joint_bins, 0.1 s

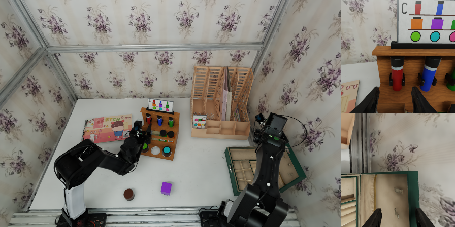R joints -32 73 60 -32 21 -51, 271 -541 214, 39 -66 -65, 0 -70 71, 44. L joints -41 114 42 71 -28 -1, 415 49 146, 97 -22 0, -22 -97 0, 46. Camera -127 -76 873, 65 -1 -76, -2 -100 0

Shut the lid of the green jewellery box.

128 128 128 128 127 126 130 128 128 128 128 128 128 132
